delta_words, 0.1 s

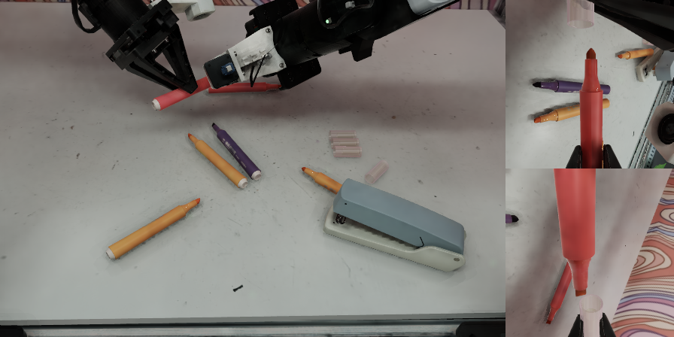R 7 315 520, -51 63 58, -41 -78 48, 14. L -77 313 450, 65 72 -24, 51 -64 -57, 14. Camera 411, 2 71 70, 100 -3 0

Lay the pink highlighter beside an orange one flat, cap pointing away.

R right 2 down 1 near 8 tipaway 0 close 14 L close 14
